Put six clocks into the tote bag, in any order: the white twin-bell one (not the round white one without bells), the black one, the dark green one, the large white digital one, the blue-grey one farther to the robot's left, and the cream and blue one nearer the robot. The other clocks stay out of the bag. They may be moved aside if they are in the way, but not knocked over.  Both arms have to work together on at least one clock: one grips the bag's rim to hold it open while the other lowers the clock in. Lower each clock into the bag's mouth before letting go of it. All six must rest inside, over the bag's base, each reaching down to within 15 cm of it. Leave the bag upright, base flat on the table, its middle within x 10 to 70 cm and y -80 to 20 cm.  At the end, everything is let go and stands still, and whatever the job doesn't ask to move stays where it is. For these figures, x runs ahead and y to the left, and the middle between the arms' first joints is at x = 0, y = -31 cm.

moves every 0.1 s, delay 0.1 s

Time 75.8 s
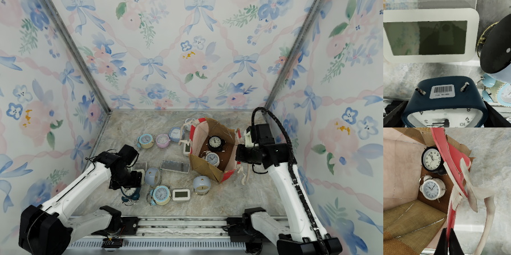C551 R556663341480587545596526492004 L431697317500600500600500508088

R500498502
R500498502
R500498502
R500498501
R500498501
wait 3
L507487503501500498490
L514474506502500497490
L529460511505501494490
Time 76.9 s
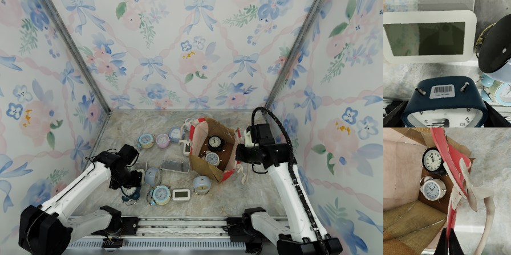C551 R556663342480587546596526492004 L432695319501600502600499507088

L540455512505500491490
L547455511504500490490
L549456512504498489490
L550457513504498488490
